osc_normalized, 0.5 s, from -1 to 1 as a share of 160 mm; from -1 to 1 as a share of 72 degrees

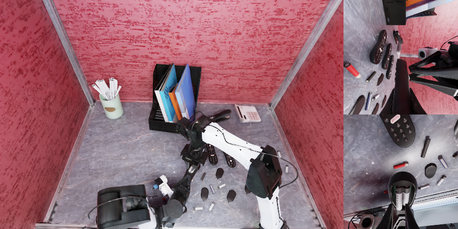R 250 -16 131, -23 11 -97, -46 -89 1, 17. L 203 0 109, 87 -47 -13, 11 -6 99, 20. Camera -111 81 910, 65 -1 -76, -1 -100 1

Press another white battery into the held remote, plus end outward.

[-0.014, 0.010, 0.012, -0.025, -0.048, 0.002, 0.66, 0.000, 0.000, 0.000, 0.000, 0.000, 0.000, 1.00]
